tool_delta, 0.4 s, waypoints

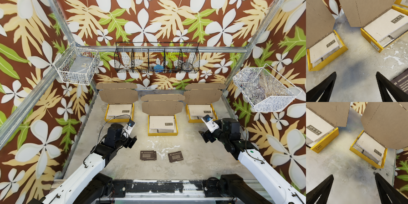R 327 670 346, -18 67 72, 82 -31 49, 90. L -146 690 323, 24 68 69, 82 24 -52, 91. Camera 802, 0 77 63, 100 0 0

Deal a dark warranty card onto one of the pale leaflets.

R490457484531468468491 L478558491473464531492
